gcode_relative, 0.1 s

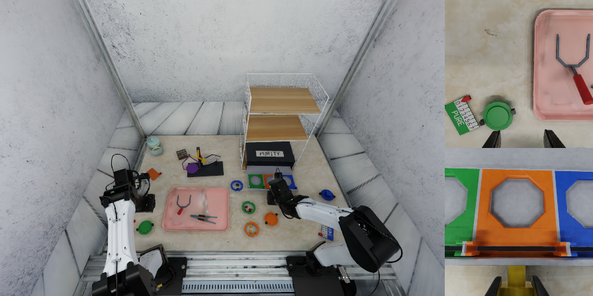R 304 -200 41, 64 -2 -77, -3 -100 0, 26. L 197 364 157, 32 -1 -95, 0 -100 1, 36. Camera -135 56 890, 66 0 -75, -1 -100 0

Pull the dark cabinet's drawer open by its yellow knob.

T1 G91 G1 X0.0 Y0.0 Z0.0 A0.0 B0.0 C0.0 S22.3
T2 G91 G1 X0.0 Y0.0 Z0.0 A0.0 B0.0 C0.0 S36.0
